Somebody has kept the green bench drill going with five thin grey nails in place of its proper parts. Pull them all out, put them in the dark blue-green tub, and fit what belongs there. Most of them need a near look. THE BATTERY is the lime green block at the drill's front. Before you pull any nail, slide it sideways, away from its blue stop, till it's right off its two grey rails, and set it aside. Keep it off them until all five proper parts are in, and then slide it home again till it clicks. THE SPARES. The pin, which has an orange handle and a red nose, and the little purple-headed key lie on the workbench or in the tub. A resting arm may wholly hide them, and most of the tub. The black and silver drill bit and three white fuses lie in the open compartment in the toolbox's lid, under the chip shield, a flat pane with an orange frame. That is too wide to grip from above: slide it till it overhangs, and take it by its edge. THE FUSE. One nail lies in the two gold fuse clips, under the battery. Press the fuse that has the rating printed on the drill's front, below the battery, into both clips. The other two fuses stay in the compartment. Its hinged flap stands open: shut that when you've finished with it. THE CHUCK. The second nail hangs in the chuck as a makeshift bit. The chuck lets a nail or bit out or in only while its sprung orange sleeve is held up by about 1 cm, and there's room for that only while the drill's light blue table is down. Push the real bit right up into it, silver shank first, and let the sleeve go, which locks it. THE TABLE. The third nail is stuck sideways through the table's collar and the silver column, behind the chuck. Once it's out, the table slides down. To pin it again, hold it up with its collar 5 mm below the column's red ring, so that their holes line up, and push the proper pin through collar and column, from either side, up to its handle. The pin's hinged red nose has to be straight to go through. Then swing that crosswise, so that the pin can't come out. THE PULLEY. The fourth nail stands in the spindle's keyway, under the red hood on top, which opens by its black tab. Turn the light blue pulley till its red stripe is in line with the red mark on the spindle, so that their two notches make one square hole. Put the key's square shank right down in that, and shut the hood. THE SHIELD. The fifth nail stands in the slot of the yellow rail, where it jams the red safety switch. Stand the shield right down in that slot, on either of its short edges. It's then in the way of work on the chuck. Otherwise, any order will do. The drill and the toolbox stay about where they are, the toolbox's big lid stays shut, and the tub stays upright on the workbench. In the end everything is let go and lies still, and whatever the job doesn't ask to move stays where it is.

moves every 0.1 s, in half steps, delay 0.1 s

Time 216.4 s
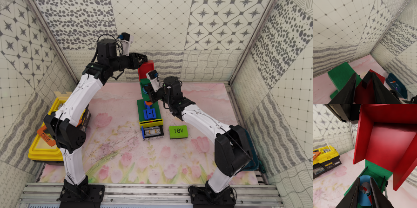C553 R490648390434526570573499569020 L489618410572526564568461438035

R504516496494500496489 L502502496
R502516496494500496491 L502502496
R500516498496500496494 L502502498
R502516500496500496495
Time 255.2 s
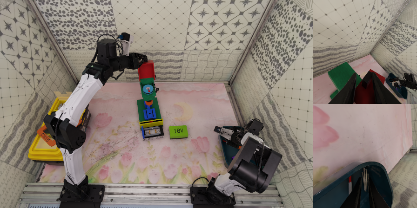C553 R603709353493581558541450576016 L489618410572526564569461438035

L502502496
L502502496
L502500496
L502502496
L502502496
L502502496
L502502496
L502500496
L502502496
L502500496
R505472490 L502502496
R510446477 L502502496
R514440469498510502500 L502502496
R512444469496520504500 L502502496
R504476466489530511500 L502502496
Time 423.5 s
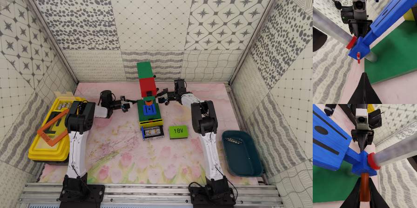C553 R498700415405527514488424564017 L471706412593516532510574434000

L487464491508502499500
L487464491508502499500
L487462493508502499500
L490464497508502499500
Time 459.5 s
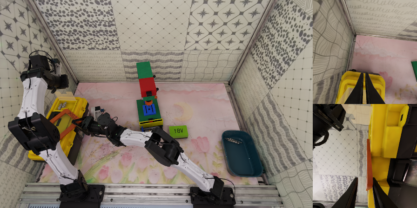C553 R402671351402499520499600500033 L380658405494579561599499511006

R496512496
R496512498
R498508500
R500504502
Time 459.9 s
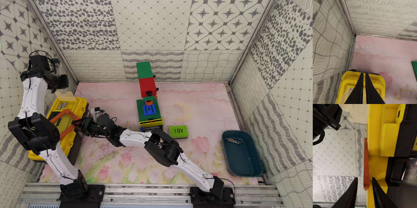C553 R401673350402502520501600499033 L380658405494579561599499511006

hold
R502496502
R500496500
R500496500
R502496502
R500496500
R500496500
hold
R502496500
R500496500500500502467
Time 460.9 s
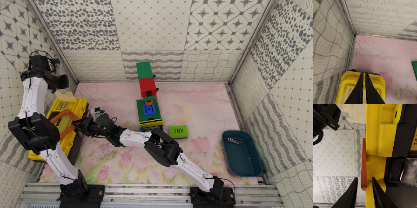C553 R401673350402502520502600499033 L380659405494579561599499511006

R500496500500500500467
R500496500500500500488
R500498500500500500493
R500498500500500500493
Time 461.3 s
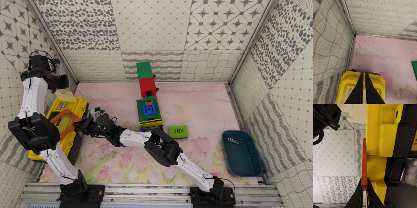C553 R401673350402502520501600499008 L380659405494579561599499511006

R500498500500500500493
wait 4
R500478500
R500460500
R508444505
R519428509
R545430515
R569430517
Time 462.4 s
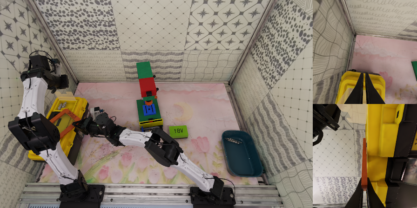C553 R401672350402505520504600498008 L380659405494579561599499511006

R594432524504500506493
R602430531507500508493
R580430527509500511493
R579424517515498513493
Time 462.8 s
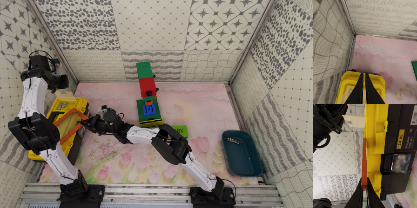C553 R414671353402509519509600496008 L380659405494579561599499511006

R583418508521496513493
R568418501519496513493
R570404491531492512493 L501502482
R571394477539488511493 L500502464
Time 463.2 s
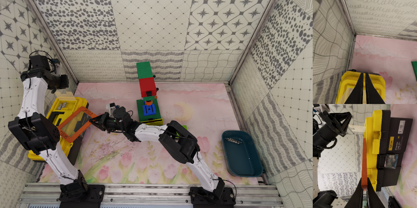C553 R423670354402510519511599499008 L380659405494579561599499511006

R580384462551482509493 L500502446
R583378456559476506493 L498484436
R585382460563472508493 L495464434510500505500
R590390462565470508493 L496464436510502505500
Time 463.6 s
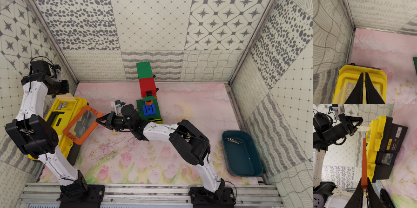C553 R434664351402514514516597518008 L380663397494582558599498513006

R596400469565470508493 L500478440508504503500
R599404475567470509493 L500490442506504504500
R571398479555476518493 L501492460506506502500
R571390479558474520493 L501496462506506504500
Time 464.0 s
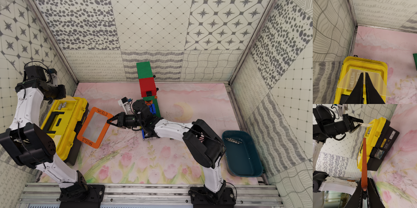C553 R448666350403521506522590537008 L379663388493581558599499513006

R577390479562470520493 L501500460508506503500
R564394474552472521493 L503500462506504502500
R572398475555472518493 L502502464506504502500
R579404477559472518493 L500504468508504503500
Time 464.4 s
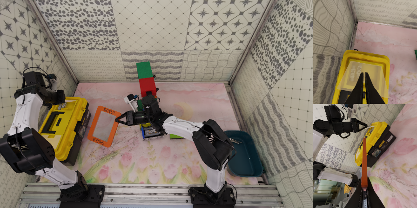C553 R458663351403522502520582554008 L379665384493581558599499513006

R566414473549474517493 L502506472508506503500
R572418475551472515493 L502510478508506503500
R574422475553470512493 L501508488510506503500
R582426470555466510493 L501514492508504503500
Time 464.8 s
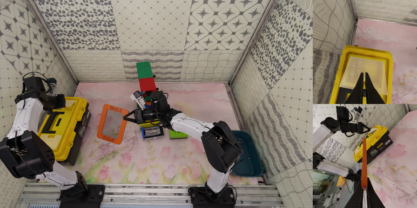C553 R468661352403525498517571568008 L379670381494581558599499513006

R584424472555468510493 L502516494508504503500
R576422471553468512493 L502512498508504503500
R568420469551466513493 L502512498508504503500
R560416470549466515493 L502504496506504502500
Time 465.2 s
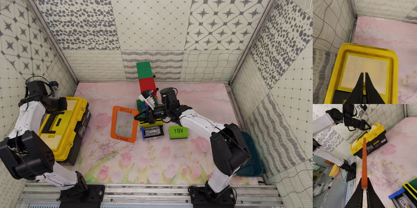C553 R481663353405532496516557581008 L379674381493580559599499513006

R556418470547466517493 L503504492
R554422468543466517493 L505504490
R554426468539466517493 L505504488
R550432472539468517493 L505484484
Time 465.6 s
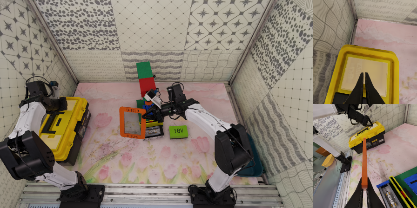C553 R490662355408538494511541591008 L379674381493580560599499512006

R547442479535468518493 L504462478
R545456483533468516493 L504442474
R541468489529468516493 L504422472
R540480495527470516493 L504430478506502502500
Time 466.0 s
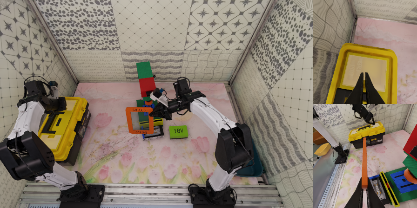C553 R498661357410543492503522597008 L378670380494581559599499512006

R538484499527470516493 L507452481
R537484508529472516493 L507476483
R537484517531474516493 L505486488
R528482522523480514493 L503484490
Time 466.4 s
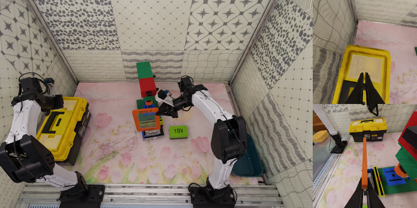C553 R505666363413548489491507599008 L379666378494580560599499512006

R518478525515484515493 L503484492
R506472524505488518493 L504482494
R498466522499492520493 L504484496
R495464520493496521493 L502490498
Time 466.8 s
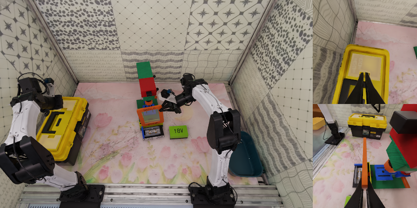C553 R508669371414550488484497599008 L379664377494579561599499511006

R495462518491498521493
R497460516491500521493
R497464516495500520493
R497466516500502522493
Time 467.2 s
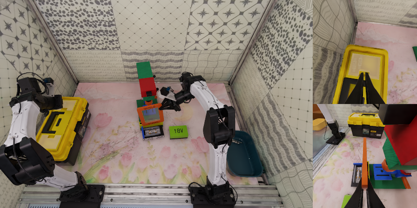C553 R508671373415551484483502599008 L379664377494579561599499511006

R497466516502502522493
R497470516504502522493
R497474516504502522493
R495476514506502524493
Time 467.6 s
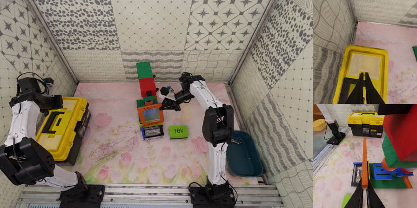C553 R508672373415551483483504598008 L379664377494579561599499511006

R495474514506502524493
R495470514508502524493
R495470514508502524493
R495470514508502524493
R495470514508502524493
R495468514508502524493
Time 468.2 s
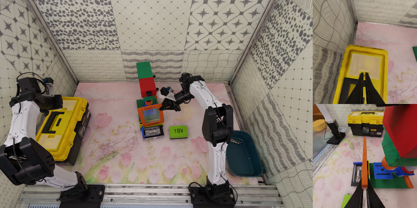C553 R508673373415551483483505598008 L379664377494579561599499511006

R493468513508500524493
R493468513507500522493
R491468511507500520493
R491468511507500520493
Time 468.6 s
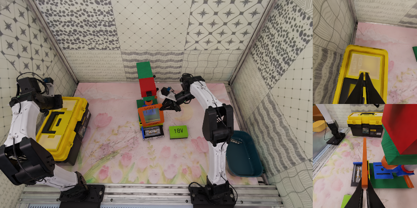C553 R509673374415550483484505599008 L379664377494579561599499511006

R491468511507500520493
R491468511507500520493
R491468509507500518493
R490470507507500516493
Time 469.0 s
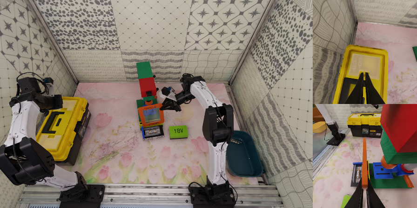C553 R509673374414548484484505599008 L379664377494579561599499511006

R488472507509498515493
R488472507509498513493
R488472507509498513493
R488472507509498513493
R488472507509498513493
R488472507509498513493
R488472507509498513493
R488472507509498513493
R488472505509498513493
R488472505509498513493
R488472497509498513493 L528492494500504500500
R489470487509498513493 L555484490502506500500
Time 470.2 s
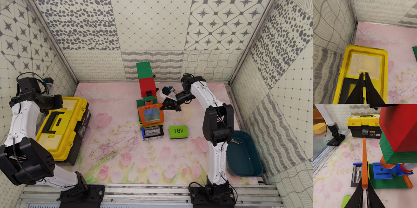C553 R509673374413547484485506599008 L379664377494579561599499511006

R489468481509496513493 L577478483502508500500
R488458475511496509493 L590490472508516495500
R488450471510496505493 L590514462508522493500
R488446471508496505493 L578532465505522492500
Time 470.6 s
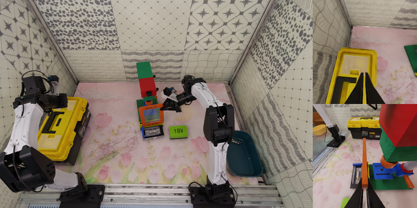C553 R509674374412544485485504599008 L391660374499576565600499503006

R488434473506496506493 L580530474511528491509
R488424473506496504493 L591522480515534491509
R488418473506496504493 L585518480517534491505
R488418473506496504493 L589514480520536493505
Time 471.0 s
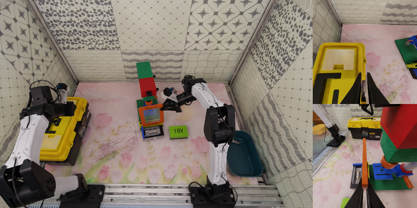C553 R509672373412544485485504599008 L402664369510573568599494491013

R488426475504496504493 L591514480522538493505
R488434475504496504493 L587516480518536493500
R488438475504496504493 L587516480520538493506
R490442475504498504493 L591516478519538491506
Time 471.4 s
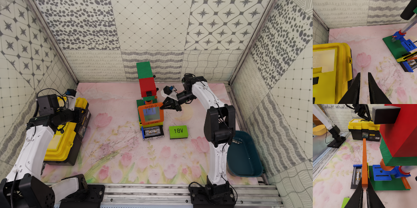C553 R508669376410542487484496599008 L414666365523566571597493475020

R493454460490498499493 L585518478518536493500
R497474450476500494493 L589516476520536493505
R499498454469500490493 L591514476522538493505
R501516462467500488493 L584516474520536493500
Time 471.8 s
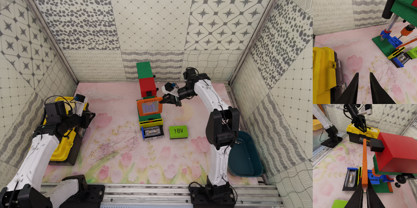C553 R508660375409540491484485598008 L426669361538559571591492459027

R502522474469500490493 L586516474519536491506
R503522488475500490493 L588514474521536491506
R504520498481502491493 L582516474519534491500
R505526508483502491493 L584514472519534491505
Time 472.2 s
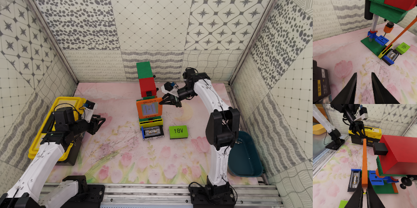C553 R508658374409540489484490598008 L438673357552552568582493443032

R505536510481502491493 L584512472519534491505
R505540512481502491493 L580512472519532491500
R505544510481502491493 L582512472519532489506
R505546508481502491493 L582512472519532489506
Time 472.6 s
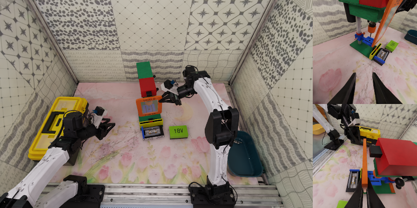C553 R507658375409540489484490598008 L450675353564545563572496430039

R506546506481500491493 L576510475517530489500
R506544504481500491493 L567512487513524489500
R506542502483500491493 L560514498509518491500
R506540498483500491493 L554518500508514493500
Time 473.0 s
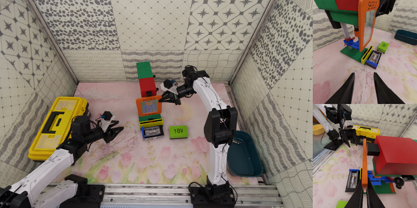C553 R507659376409540489484492598008 L461677351573538556561499421042

R508538497483500491493 L540514499506508494500
R508538497483500491493 L528514504504502496500
R506534498485500493493 L521514509
R504526496491500493493 L519518509
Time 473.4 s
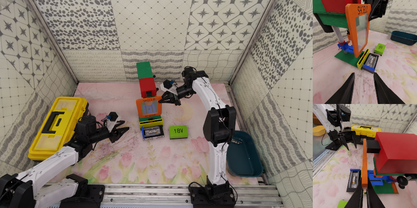C553 R507662376410541486484497599008 L466677351576535554558500418042

R504512496496500494493 L517520509
R504506496 L517516509
R504502498 L519516509
L519512509
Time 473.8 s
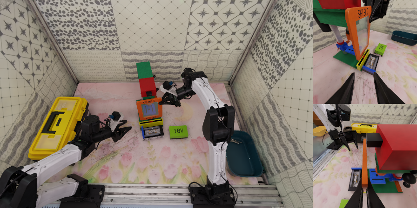C553 R508663376411542485484499599008 L468680353576536554558500418042

L515508507
L508504505
L506500504
L506502502
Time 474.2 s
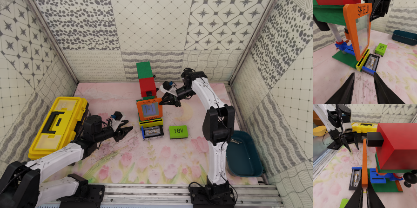C553 R508663376411543485483500599008 L469680354576536554558500419042

L506502500
L506504500
L504504500
L502504500
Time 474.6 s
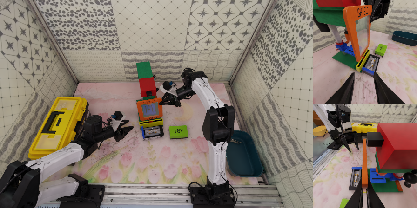C553 R508663376411543485483500599008 L470680354576535554558500419042

L500504500
L500504498
L500504498
L500504498
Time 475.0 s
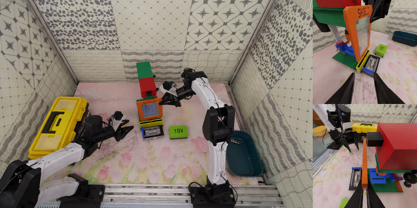C553 R508663376411543485483500599008 L470680354576535555559500419042

L500506498
L500504498
R500508500500500504493 L500504498
R502518500 L500504498
R502518498500500506493 L500504498
R502520498498502506493 L500504498
R502514498501502508493 L500504498
R502510500501502510493 L500504498
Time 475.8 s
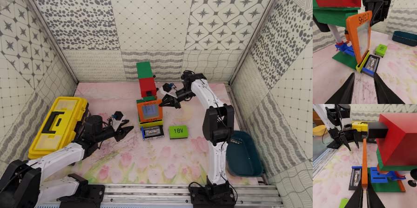C553 R508668375411543485483501599008 L470680354576535555558500419042

R500504500503500510493
R500500500503500510493
R498500498503500510493
R498500496501500508493
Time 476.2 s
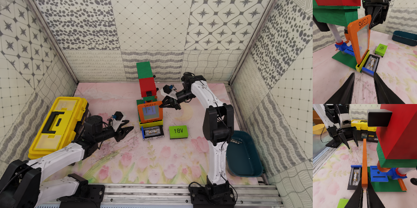C553 R508670376411543485483500599008 L470681354576535555558500419042

R498496496499500508493
R498492498501500508493
R498492496501500508493
R498490498501500508493
R498492498501500508493
R498490498501500508493
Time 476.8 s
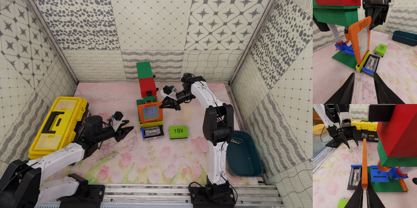C553 R508671376411542485483500599008 L470681354576535555558500419042

R498490498501502508493
R498490498500502506493
R500488498
R500484498
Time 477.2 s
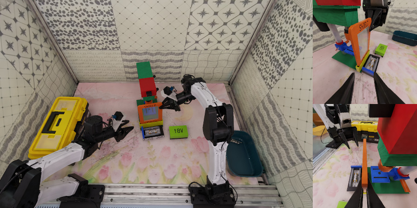C553 R508672375409540485484501599008 L470681354576535555558500419042

R500484498
R500486498
R500490498
R500496498
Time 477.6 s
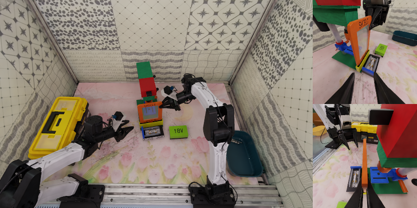C553 R508670376409539486484498599008 L470681354576535555558500419042

hold
R502506498
R502506498
R500506500
R500504500
R502504500
R500504500
R500504500
R500504500
R500504500
R502504500
R502504498
R502504498
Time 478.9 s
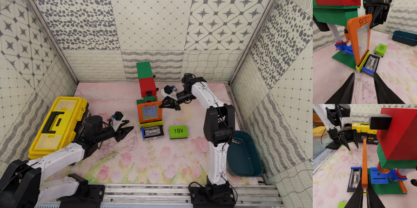C553 R508670375409539486484499599008 L470681354576535555558500419042

R502506500
R502508500
R502510500498500498493
R500512500
R500512502
R500516502
R500518504496500498493
R500522504
R498524506
R498526506494500498493
R499528508494500498493
R498526506494500498493
R498526506494500498493
R498526506
R498526506
R498522506
